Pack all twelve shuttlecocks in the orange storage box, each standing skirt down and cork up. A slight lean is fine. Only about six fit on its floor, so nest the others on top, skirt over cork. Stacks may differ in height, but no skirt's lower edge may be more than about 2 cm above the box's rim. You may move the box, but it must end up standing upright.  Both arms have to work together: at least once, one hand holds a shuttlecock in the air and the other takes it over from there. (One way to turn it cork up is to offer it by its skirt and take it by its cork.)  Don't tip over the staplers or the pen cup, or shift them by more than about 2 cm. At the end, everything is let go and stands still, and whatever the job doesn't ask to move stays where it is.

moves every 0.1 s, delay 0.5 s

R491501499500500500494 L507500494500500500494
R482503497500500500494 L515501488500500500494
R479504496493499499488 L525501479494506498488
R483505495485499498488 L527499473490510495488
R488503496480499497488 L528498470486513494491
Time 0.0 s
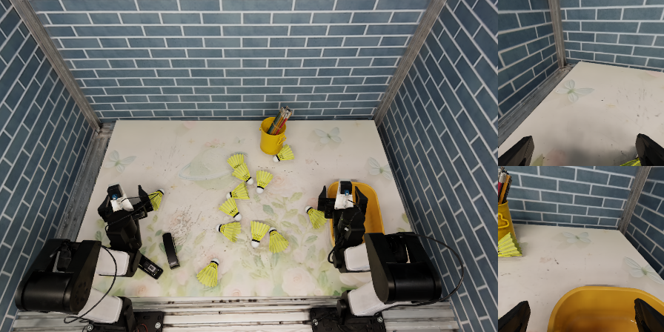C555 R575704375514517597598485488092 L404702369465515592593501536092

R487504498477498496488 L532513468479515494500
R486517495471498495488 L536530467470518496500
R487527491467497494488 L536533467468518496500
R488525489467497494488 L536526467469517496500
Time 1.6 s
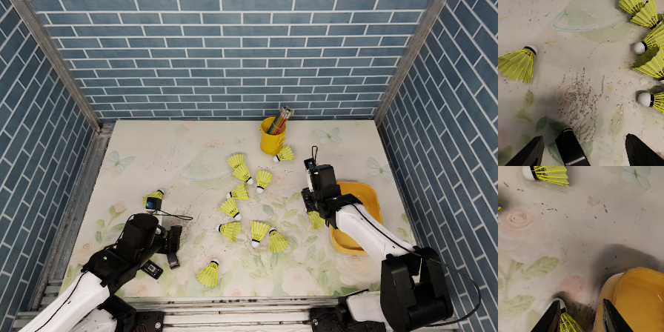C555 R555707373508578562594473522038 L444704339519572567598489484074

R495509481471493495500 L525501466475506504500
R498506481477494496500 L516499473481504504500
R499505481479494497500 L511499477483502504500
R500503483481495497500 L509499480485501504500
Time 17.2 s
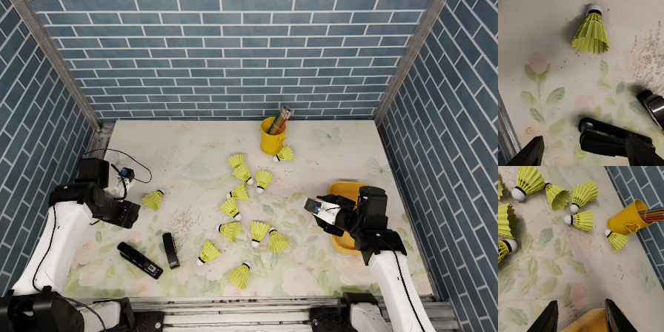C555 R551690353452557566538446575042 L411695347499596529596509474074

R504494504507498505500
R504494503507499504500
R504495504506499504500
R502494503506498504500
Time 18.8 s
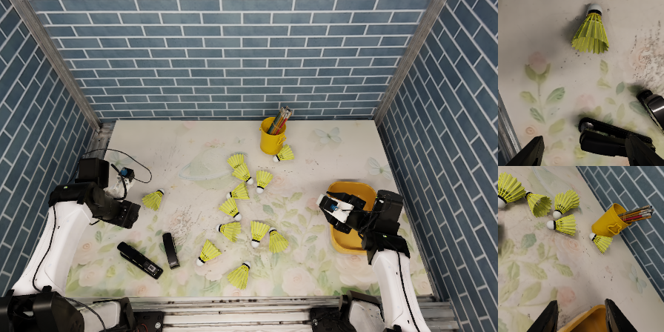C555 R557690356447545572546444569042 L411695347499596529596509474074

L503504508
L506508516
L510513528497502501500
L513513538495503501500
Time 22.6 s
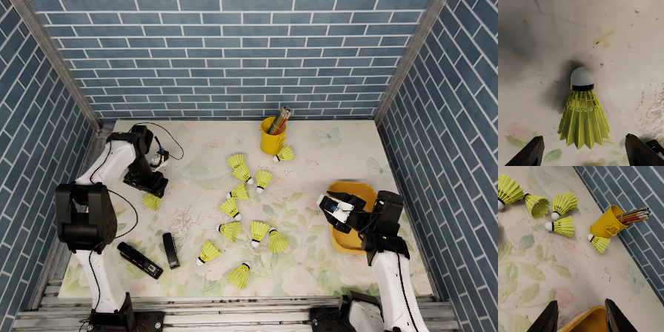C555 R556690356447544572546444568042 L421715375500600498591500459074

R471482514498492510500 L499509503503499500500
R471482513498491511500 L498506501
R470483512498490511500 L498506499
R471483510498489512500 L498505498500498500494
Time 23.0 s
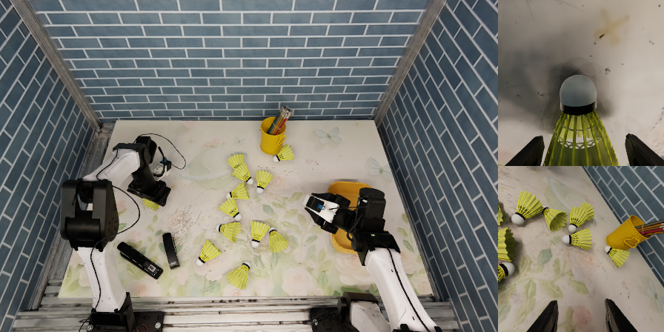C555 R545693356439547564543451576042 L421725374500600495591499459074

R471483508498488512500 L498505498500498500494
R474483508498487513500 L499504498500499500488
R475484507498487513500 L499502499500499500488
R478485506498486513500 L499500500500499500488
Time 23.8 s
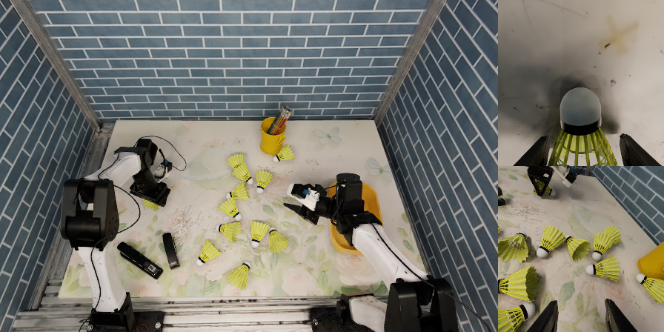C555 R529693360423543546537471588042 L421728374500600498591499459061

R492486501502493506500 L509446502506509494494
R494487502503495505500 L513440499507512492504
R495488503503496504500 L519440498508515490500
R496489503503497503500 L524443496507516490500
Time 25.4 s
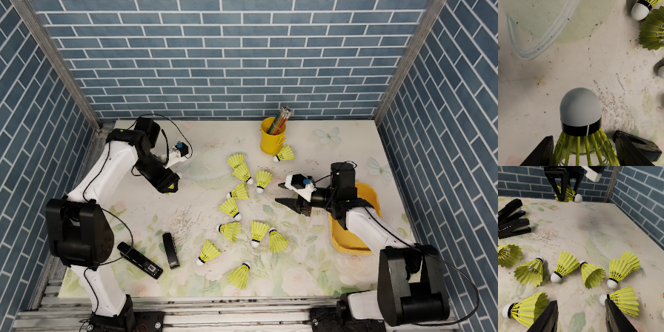C555 R523690362410531530525481595042 L442698373525596509568490427057

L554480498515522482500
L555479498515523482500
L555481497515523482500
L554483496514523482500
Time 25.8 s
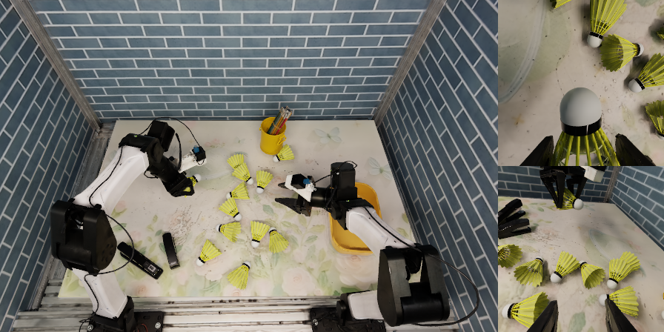C555 R523690362410531530525481595042 L456698371538592509551487415057

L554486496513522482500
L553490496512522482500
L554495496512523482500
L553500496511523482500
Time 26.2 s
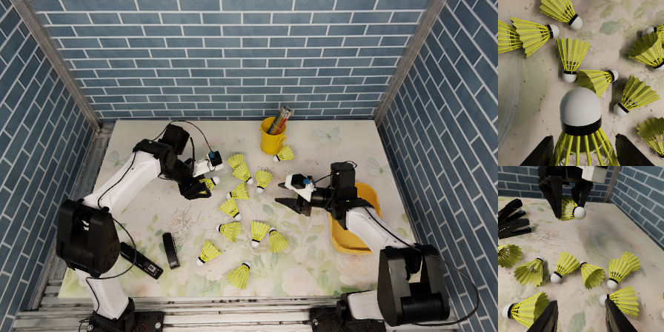C555 R522690362410531530525481595042 L471697370551586509532491406057

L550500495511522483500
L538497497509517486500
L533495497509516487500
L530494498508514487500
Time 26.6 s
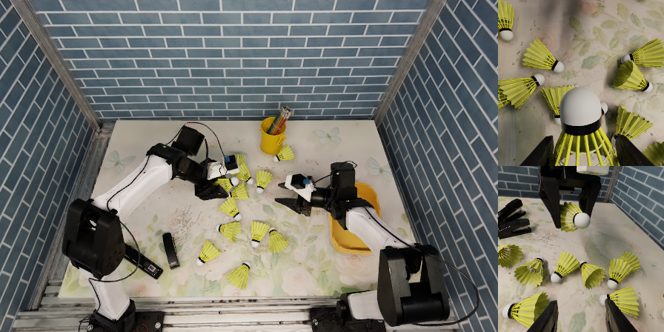C555 R522690362410532530525481595042 L486695368563577506512499401057

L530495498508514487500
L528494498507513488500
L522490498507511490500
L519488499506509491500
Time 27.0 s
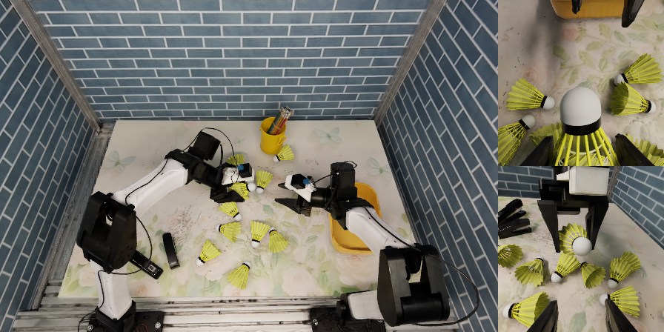C555 R522690362410532530525482595042 L498699367572570500495505400057

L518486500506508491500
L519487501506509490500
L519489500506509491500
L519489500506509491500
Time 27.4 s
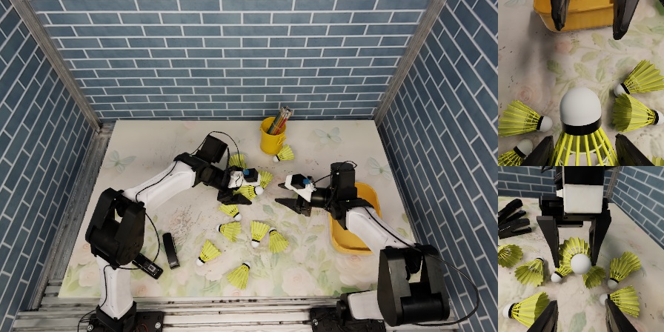C555 R522690362410532530525482595042 L504702366575566495486509401057

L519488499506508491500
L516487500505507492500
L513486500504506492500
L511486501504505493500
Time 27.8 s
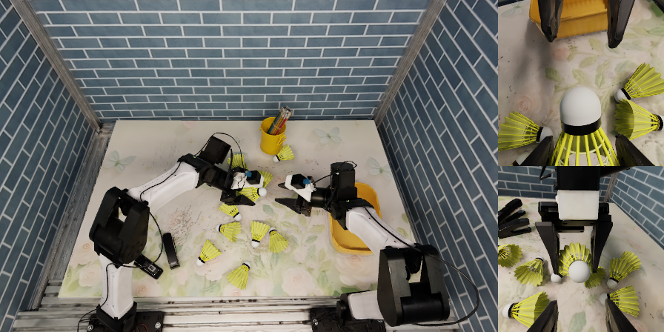C555 R523690362410532530525482595042 L507702366577563493482512402057

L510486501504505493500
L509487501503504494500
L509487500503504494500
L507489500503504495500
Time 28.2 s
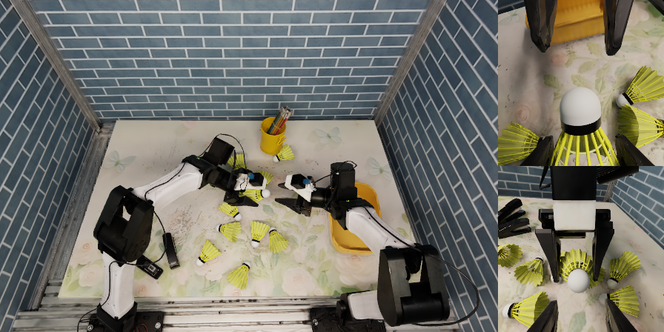C555 R523690362410532530525482595042 L509703366578562491478514403057

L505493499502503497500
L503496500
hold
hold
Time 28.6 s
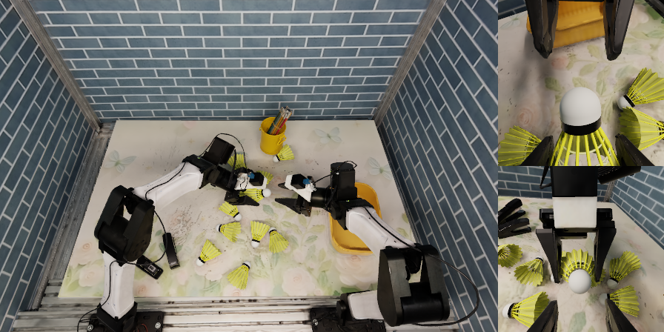C555 R523690362410532530525482595042 L510702366579560491477516404057

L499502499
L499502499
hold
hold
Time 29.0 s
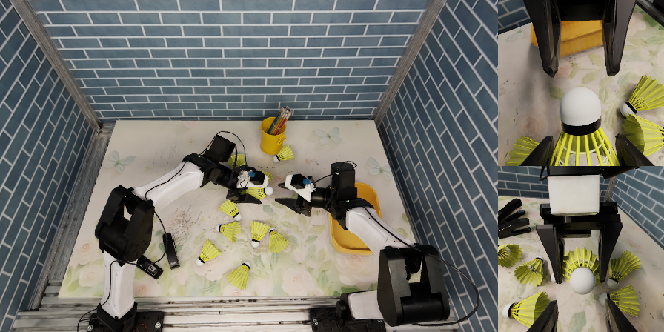C555 R523690362410532530525482595042 L512699366581557490475519405057

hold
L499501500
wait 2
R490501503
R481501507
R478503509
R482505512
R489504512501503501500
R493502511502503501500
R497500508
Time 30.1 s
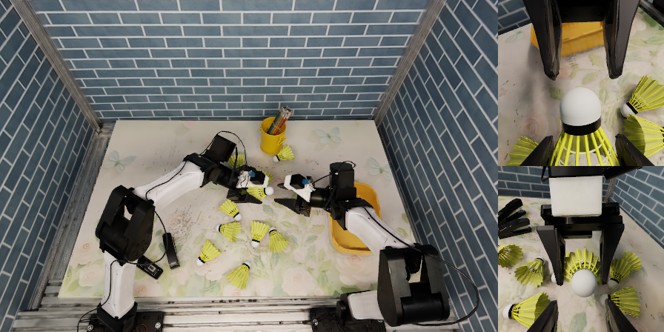C555 R521690362410532529524482595042 L512699366582557490475519405057

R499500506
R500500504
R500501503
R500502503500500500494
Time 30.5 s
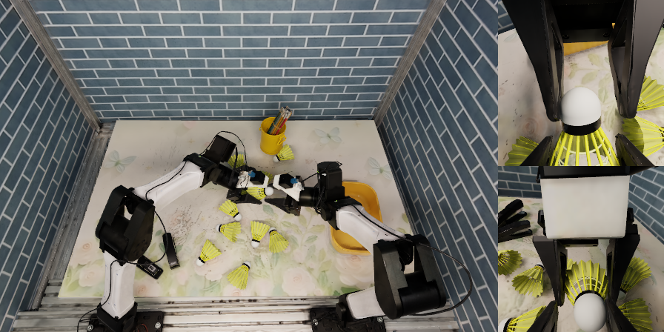C555 R515691363410533528523483596042 L512700366581557490475519405057

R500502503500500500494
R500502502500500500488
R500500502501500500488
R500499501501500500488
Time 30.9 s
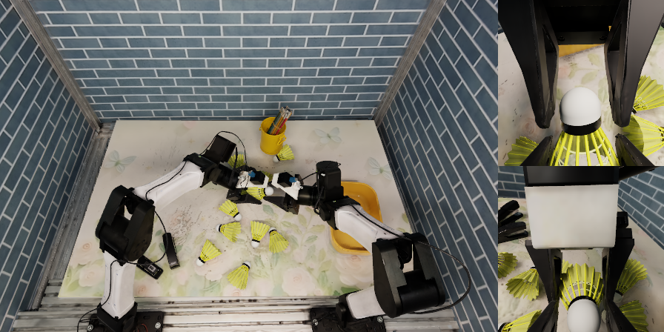C555 R514691364410532530525481595042 L512700366581557489475518405057

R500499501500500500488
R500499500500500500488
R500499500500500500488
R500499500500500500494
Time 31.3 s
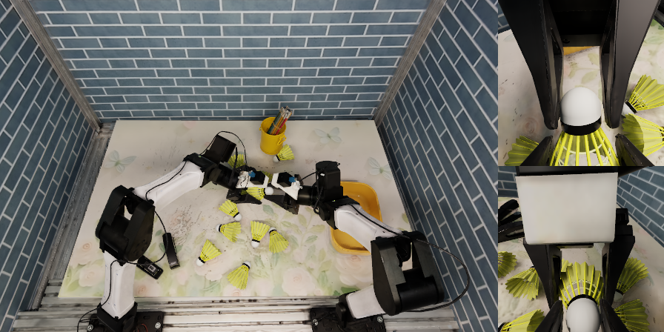C555 R514692364410532529525482595030 L512700366581557490475519405057

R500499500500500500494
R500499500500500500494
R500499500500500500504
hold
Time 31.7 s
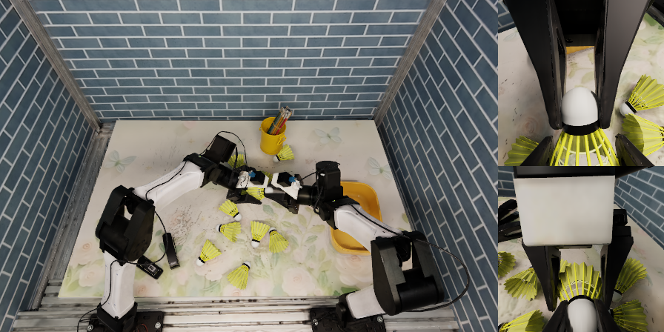C555 R514692365410532530525481595024 L512700366581558490475518405057

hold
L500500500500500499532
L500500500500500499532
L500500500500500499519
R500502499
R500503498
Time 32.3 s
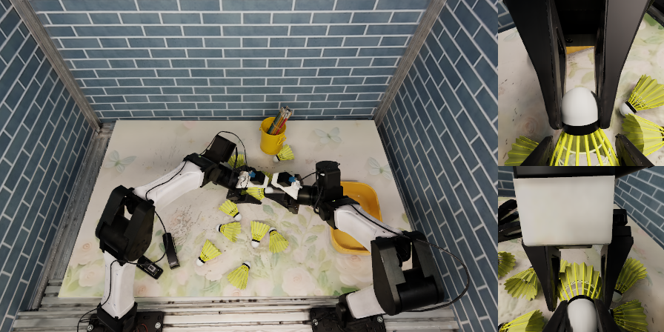C555 R514692365410532530525481595024 L512700366581558490475518405057

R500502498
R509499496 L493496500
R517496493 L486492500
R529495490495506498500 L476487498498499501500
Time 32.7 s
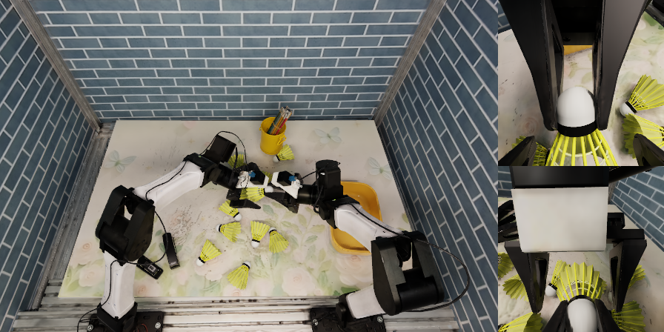C555 R514691365410532530525481595024 L512700366581557490475519405087

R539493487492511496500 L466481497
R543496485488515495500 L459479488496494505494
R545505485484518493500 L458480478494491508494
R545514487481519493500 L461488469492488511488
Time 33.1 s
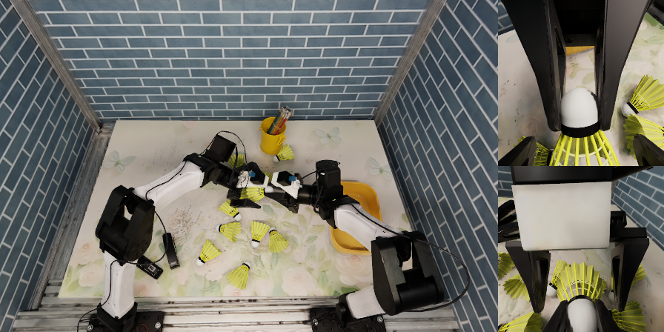C555 R515691365410532530525481595024 L512699366581557490475519405088

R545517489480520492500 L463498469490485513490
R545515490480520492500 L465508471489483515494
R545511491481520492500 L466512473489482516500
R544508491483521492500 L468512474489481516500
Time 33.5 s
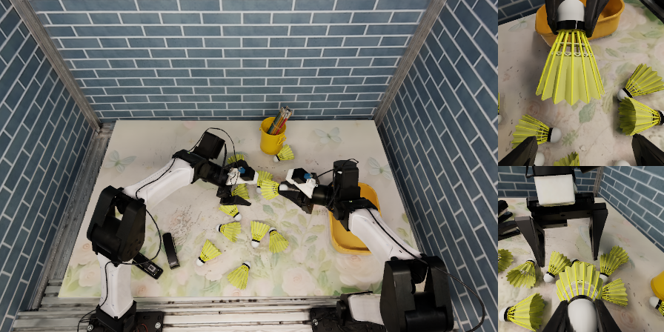C555 R526686364415536540536485592024 L503698367580560492479516403084

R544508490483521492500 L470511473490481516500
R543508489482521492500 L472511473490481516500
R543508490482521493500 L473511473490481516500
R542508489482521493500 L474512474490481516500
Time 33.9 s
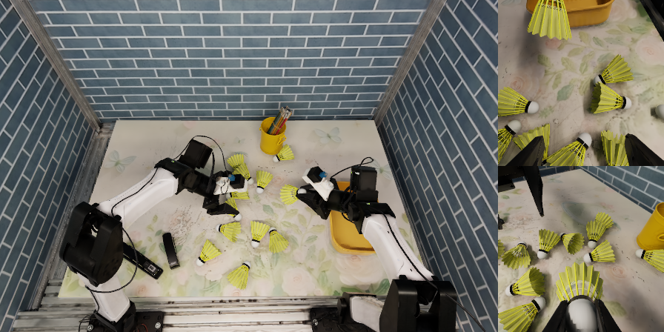C555 R540689362428549549555497584024 L493697357574567496490505401073

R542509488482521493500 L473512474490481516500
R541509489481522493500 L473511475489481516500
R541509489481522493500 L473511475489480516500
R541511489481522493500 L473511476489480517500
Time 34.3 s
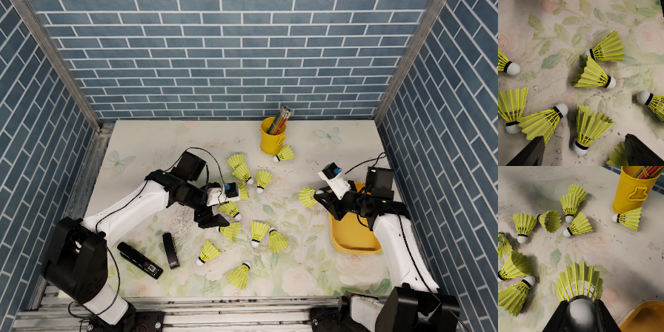C555 R554690361443562555571503570024 L485701349564577501507495400073

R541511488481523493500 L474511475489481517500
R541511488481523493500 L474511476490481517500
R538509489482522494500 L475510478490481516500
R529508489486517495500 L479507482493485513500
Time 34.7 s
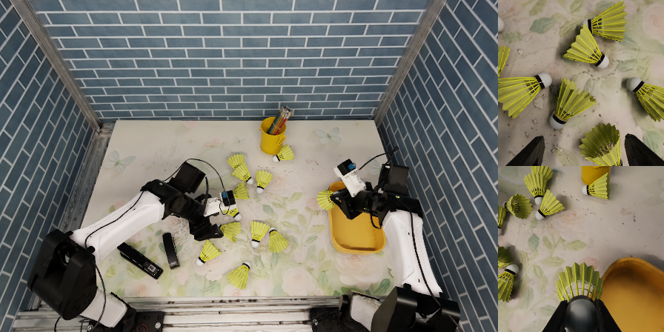C555 R567691360460573555585506553024 L479705342552585502525487404073

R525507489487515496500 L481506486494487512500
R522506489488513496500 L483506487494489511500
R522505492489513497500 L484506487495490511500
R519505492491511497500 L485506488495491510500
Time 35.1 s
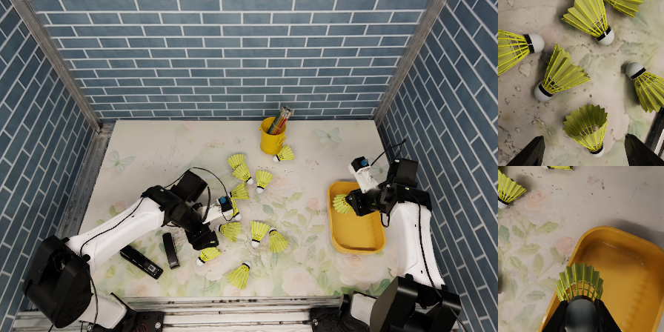C555 R578692359477584550594506533024 L474708335540592501543482412073

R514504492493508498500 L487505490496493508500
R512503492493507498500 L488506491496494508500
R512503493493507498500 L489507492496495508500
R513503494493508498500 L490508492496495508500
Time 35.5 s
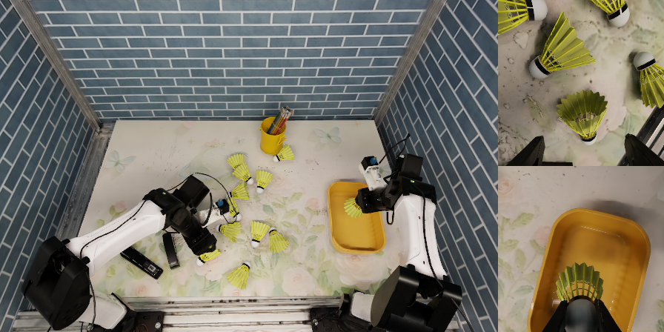C555 R586694358488590543598504519024 L471710332531595499555481419073

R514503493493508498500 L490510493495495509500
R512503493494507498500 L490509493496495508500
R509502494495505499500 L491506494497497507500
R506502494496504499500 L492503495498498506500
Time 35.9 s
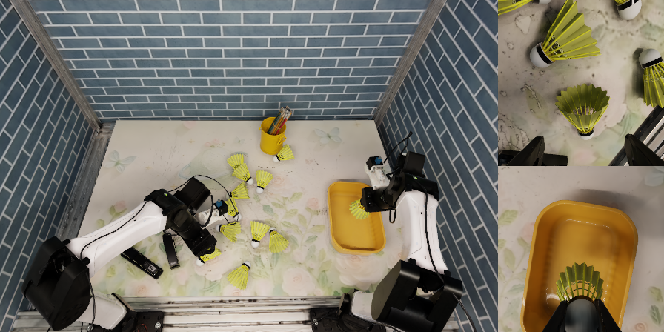C555 R589694357493592539599502511024 L470711331527596498561481423073

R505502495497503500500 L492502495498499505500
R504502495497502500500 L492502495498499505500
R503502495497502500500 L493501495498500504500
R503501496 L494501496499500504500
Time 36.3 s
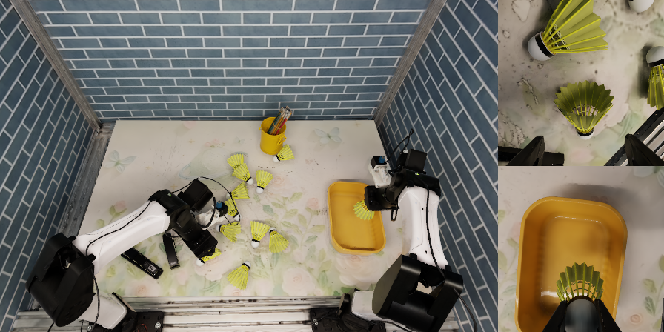C555 R592695357497594535600501506024 L469713330524597496565481426073

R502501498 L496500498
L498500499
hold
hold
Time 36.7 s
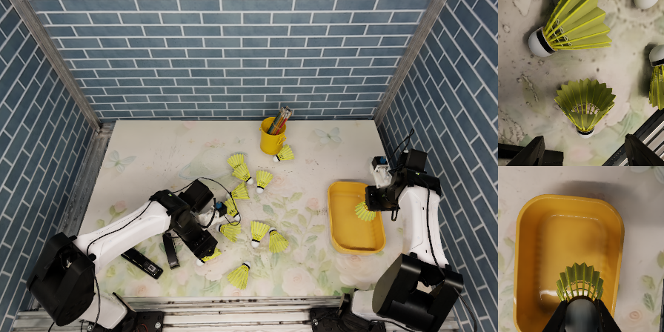C555 R593695356498594534600500504024 L468713330522597496567482428073

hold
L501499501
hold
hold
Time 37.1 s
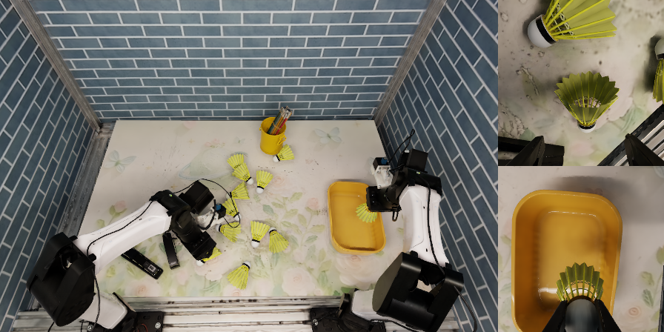C555 R593695356499595532600500502024 L467714329519598495567483428073

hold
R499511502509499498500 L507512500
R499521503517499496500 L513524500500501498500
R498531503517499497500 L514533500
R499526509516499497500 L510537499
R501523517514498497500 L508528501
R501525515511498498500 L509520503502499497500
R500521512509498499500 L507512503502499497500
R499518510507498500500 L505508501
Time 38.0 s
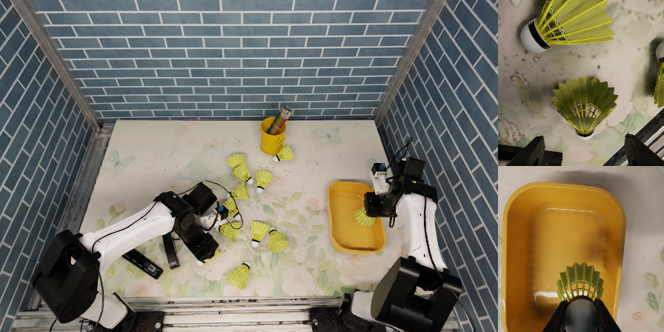C555 R593701353500593535600499502024 L469717329518598494566483427073

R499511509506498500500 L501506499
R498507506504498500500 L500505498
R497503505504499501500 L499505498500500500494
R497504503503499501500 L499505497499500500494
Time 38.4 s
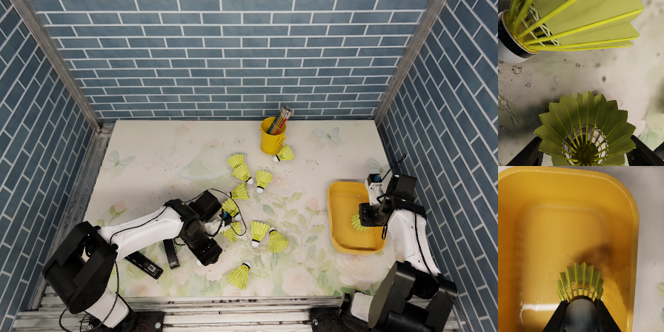C555 R593711354503590543600497501024 L471725328518598494566483427073

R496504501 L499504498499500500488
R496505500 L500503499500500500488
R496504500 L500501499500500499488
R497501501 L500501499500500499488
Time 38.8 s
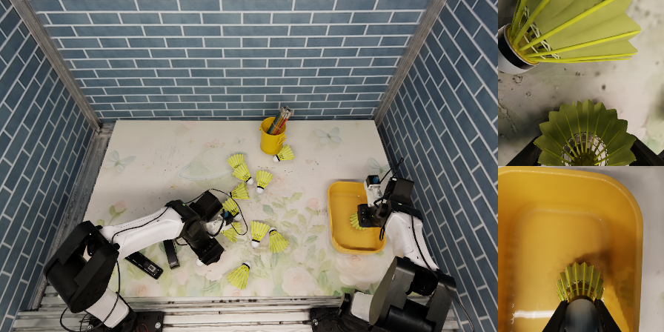C555 R594713356504589546600495501024 L472726329520598495566483427071

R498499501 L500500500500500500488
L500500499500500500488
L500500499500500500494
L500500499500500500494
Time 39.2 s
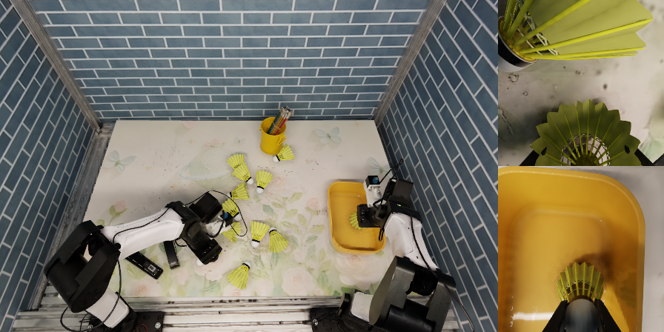C555 R594714356503588547600496501024 L471727329519598495566483427056

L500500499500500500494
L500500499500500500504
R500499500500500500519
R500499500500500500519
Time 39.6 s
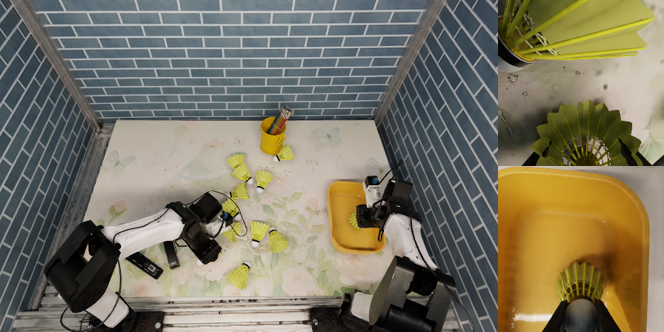C555 R593715356502588547600497502024 L471727329520598495566483427054

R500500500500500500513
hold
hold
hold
